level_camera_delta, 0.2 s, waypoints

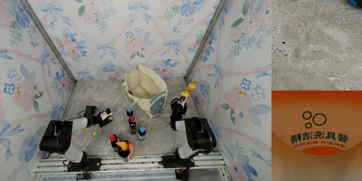R 354 790 484, 52 22 82, 85 -10 -51, 47. L -211 884 388, 66 67 34, 46 -1 -89, 31. Camera 918, -1 80 61, 100 1 0

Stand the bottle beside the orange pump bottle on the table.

R512493517517503501456 L502512495501503497469
